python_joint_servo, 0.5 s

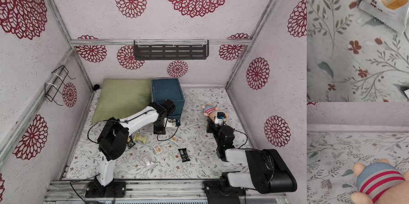R joints 2 78 11 56 4 1, 353 -303 143, 98 -3 -19, -3 -100 2, 37. L joints -44 115 94 -59 -4 49, 313 16 105, 19 -8 -98, -98 4 -19, 70. Camera -128 58 885, 64 0 -77, -1 -100 -1
right.servo_j([0.032, 1.362, 0.190, 0.973, 0.067, 0.009])
right.gripper.move(0.037)
left.servo_j([-0.775, 2.006, 1.640, -1.027, -0.072, 0.847])
left.gripper.move(0.070)

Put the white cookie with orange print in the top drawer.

right.servo_j([0.032, 1.367, 0.190, 0.979, 0.067, 0.009])
left.servo_j([-0.839, 2.267, 2.045, -1.313, 0.109, 1.156])
left.gripper.move(0.069)
